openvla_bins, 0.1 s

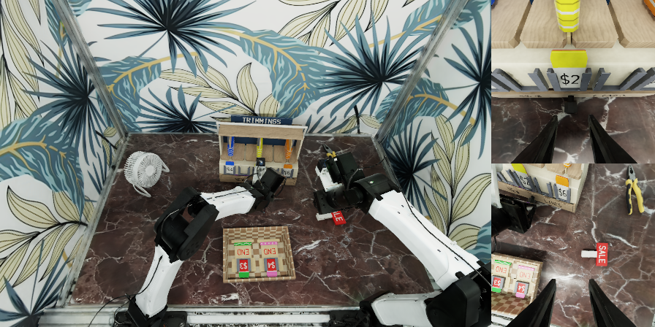R 236 117 815, -13 24 96, 97 -19 17, 43. L 48 85 997, 3 -13 99, 100 5 -3, 41. Camera 879, 2 -62 -78

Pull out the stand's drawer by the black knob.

128 128 128 128 128 128 124 128 128 130 128 128 128 121
